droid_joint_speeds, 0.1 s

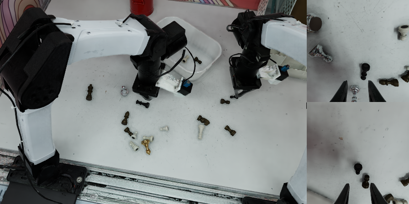R joints 21 114 83 -61 0 100, 335 -176 53, -3 -3 -100, -98 -18 4, 32. L joints -40 108 78 -58 -1 57, 270 80 64, 2 0 -100, -99 11 -2, 34. Camera -121 3 717, 48 8 -87, 17 -98 1

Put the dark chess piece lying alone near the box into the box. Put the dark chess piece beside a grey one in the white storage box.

[-0.01, 0.03, 0.01, -0.02, -0.02, 0.03, 0.64, -0.03, -0.04, -0.10, 0.01, 0.00, 0.10, 0.62]
